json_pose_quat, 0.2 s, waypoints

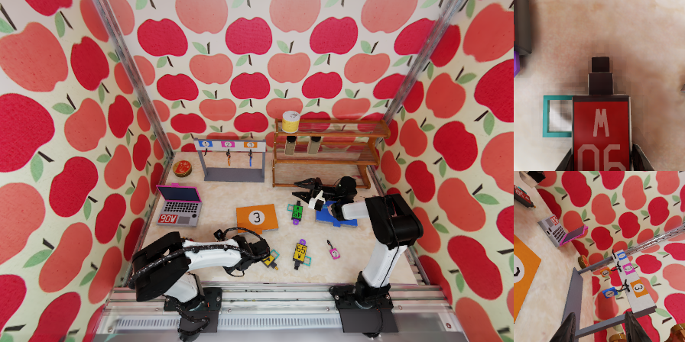R 350 -84 198, 14 99 4, 42 -10 90, 43. L 148 182 29, 38 31 -87, 64 -77 1, 44. Camera -131 77 889, 64 0 -77, -1 -100 0
{"right": {"position": [0.350, -0.084, 0.198], "rotation": [0.112, -0.199, -0.662, -0.714], "gripper": 0.043}, "left": {"position": [0.148, 0.182, 0.029], "rotation": [0.081, -0.909, -0.331, -0.241], "gripper": 0.044}}

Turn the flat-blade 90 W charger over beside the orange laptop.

{"left": {"position": [0.147, 0.183, 0.019], "rotation": [0.085, -0.909, -0.332, -0.239], "gripper": 0.000}}
